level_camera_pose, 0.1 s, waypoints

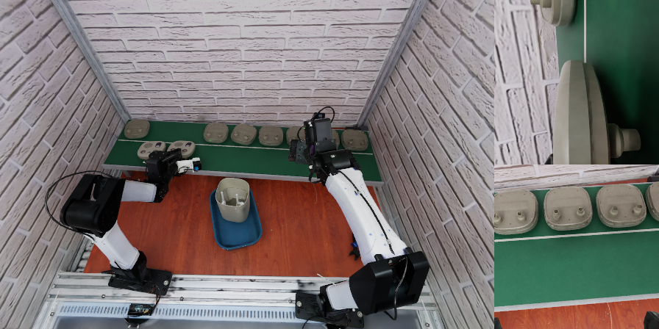R 190 590 490, 11 67 74, 99 0 -14, 91. L -296 752 615, 10 33 94, -4 95 -32, 25. Camera 877, -2 80 59, 100 2 0
R547647373511567574599500486091 L426688404510533594496595468025

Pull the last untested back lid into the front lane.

R547647373511567574599500485092 L427688402512532594496595468013
